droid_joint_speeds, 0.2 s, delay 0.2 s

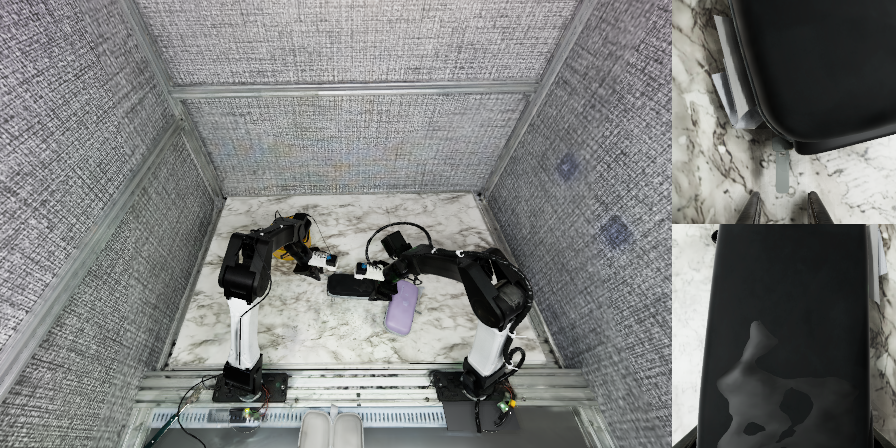R joints 28 107 60 -25 -29 -54, 291 -51 24, 0 56 -83, 100 -3 -2, 81. L joints -15 123 85 -56 28 93, 346 128 16, -17 -44 -88, -95 31 3, 26. Camera -144 50 885, 64 2 -77, 0 -100 -2

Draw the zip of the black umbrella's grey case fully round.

[-0.10, 0.09, 0.25, -0.19, -0.02, -0.08, 0.25, 0.15, -0.21, 0.13, -0.31, 0.24, -0.10, 0.73]
